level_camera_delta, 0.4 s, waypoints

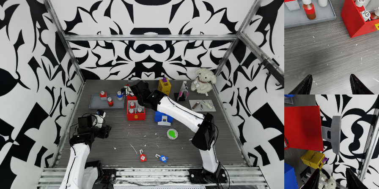R 5 609 561, -4 43 90, -1 -90 43, 43. L -218 778 371, 24 75 62, 96 -9 -26, 64. Camera 892, 1 78 63, 100 -1 0

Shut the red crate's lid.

R491503517498499499499 L500500500500500500499
